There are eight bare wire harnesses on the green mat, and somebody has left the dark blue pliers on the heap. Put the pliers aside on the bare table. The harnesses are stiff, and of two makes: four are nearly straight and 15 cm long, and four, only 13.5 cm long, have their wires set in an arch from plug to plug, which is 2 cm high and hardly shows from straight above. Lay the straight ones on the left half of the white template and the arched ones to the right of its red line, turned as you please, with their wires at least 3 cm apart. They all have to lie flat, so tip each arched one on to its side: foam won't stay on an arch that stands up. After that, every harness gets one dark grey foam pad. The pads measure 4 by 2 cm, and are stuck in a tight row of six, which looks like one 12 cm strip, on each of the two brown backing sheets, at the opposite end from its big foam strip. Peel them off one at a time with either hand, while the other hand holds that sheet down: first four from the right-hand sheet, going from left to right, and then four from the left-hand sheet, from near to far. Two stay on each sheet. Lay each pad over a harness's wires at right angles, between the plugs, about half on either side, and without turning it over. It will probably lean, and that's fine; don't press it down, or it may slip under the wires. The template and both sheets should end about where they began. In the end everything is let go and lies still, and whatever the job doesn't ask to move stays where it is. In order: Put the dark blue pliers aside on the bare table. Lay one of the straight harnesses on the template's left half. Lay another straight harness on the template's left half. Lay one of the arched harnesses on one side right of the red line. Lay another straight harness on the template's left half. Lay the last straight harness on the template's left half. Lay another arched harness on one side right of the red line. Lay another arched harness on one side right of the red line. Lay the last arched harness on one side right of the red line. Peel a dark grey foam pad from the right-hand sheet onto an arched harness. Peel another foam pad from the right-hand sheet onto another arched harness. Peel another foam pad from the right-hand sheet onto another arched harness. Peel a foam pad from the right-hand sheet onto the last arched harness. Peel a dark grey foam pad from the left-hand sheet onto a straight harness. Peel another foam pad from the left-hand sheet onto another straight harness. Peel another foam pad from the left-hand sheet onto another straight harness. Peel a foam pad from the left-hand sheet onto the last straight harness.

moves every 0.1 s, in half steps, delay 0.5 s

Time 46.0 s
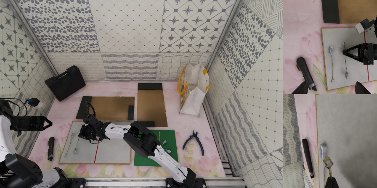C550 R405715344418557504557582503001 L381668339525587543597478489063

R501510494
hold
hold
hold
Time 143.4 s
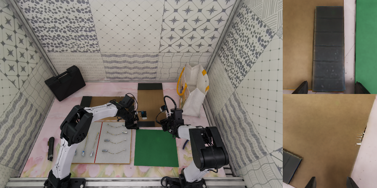C550 R536715372472573562591498542041 L495721367554584500502499400063

R499526502489500499500
R499536502487500498500
R498538504487500498500
R498534499493500501500
R502530496
R502524496 L500500500500500500469
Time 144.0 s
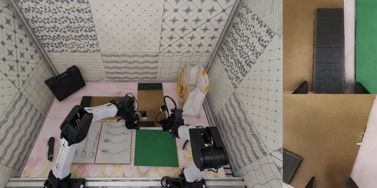C550 R536716371473574562591498542041 L495721367554584500501499400063

R500524491 L500500500500500500469
R499524488492500498500 L500500500500500500484
R500524487491500500500 L498502499499500502494
R502524487491500500500 L498502499499500502495
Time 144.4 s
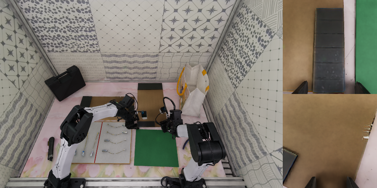C550 R536721371473576559590499543041 L495721367554584500501499400063

R502524487492500498500 L498502499499500502495
R501524485490500497500 L498488499503500499505
R502522483490500497500 L498478499
R504522484489500499500 L498466499506500496500
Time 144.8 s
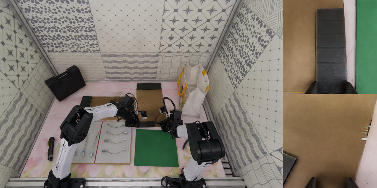C550 R536721372472575561590499543041 L495721367555584500501499400038

R504522484489500499500 L498456499507500495500
R504522484489500499500 L491428496513500491500
R502522483489500499500 L485400490517500488500
R502522483489500499500 L483394489518500487500
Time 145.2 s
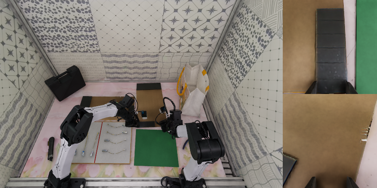C550 R536721372472574561590499543041 L495721367555584500501499400038

R502522483490500497500 L472410475517500488500
R502522483490500497500 L457440456513502491500
R502522483490500497500 L444470437509502496500
R504522482489502499500 L445476435510502494500
R504522482489502499500 L452474440513502491500
R504522482489502499500 L452472443514500489500
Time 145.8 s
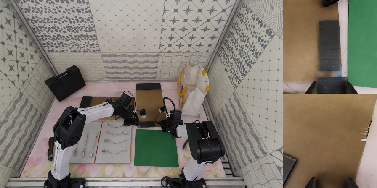C550 R536721372472574561590499543041 L494709366559581506501506400038

R504522482490500497500 L454474444514500489500
R504522482490500497500 L454476444513500491500
R504522482490500497500 L455480442513502491500
R504522484489500499500 L453482441513502491500
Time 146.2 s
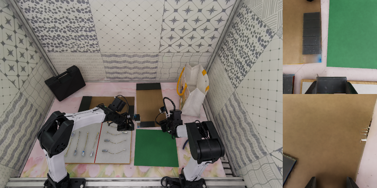C550 R536721372472574561590499543041 L484708353558581505499506400038

R504522484489502499500 L452486438511502492500
R502522483490500497500 L453486437511502492500
R502522483490500497500 L453488437511502492500
R504522482490500497500 L452492434510502494500
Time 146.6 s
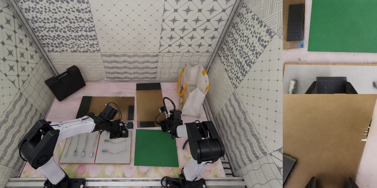C550 R536721372472574561590499543041 L477708343560580506499509400038

R504522482489502499500 L454500435506502496500
R504522482489502499500 L458508441503502499500
R504522484489500499500 L465514454
R504522482490500497500 L476528468492500507500
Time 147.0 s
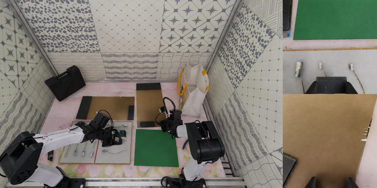C550 R536721372472574561590499543041 L468707331562578508498512401038

R504522484490500497500 L484536479487500509500
R502522483490500497500 L487542485486500511500
R504522484489500499500 L489538486487500509500
R504522482489502499500 L492526489489500508500
